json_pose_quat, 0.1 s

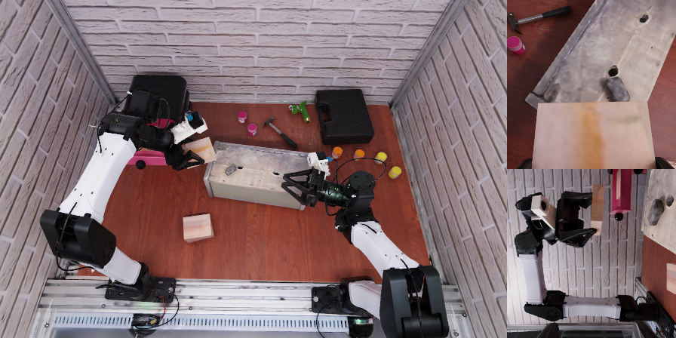R 264 -106 242, 21 98 0, 0 0 -100, 47. L 347 154 245, 23 -65 -73, -92 -39 5, 72. Camera -94 -28 961, 48 2 -88, 6 -100 1
{"right": {"position": [0.264, -0.106, 0.242], "rotation": [0.703, -0.704, 0.076, -0.074], "gripper": 0.047}, "left": {"position": [0.347, 0.154, 0.245], "rotation": [0.224, 0.781, -0.504, 0.294], "gripper": 0.072}}

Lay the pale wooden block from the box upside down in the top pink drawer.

{"right": {"position": [0.261, -0.107, 0.236], "rotation": [0.702, -0.705, 0.082, -0.062], "gripper": 0.048}, "left": {"position": [0.379, 0.221, 0.250], "rotation": [0.152, 0.856, -0.360, 0.339], "gripper": 0.055}}
